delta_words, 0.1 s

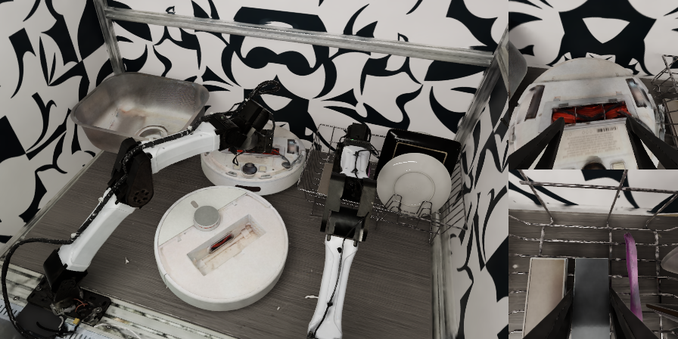R 299 844 850, 18 85 49, 96 -4 -28, 44. L -1 738 900, 18 63 76, 98 -3 -20, 82. Camera 892, 0 69 72, 100 0 0

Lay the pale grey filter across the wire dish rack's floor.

R right 8 away 9 tipaway 2 cw 1 close 10 L left 4 down 11 near 4 tipnear 1 tipleft 2 open 1
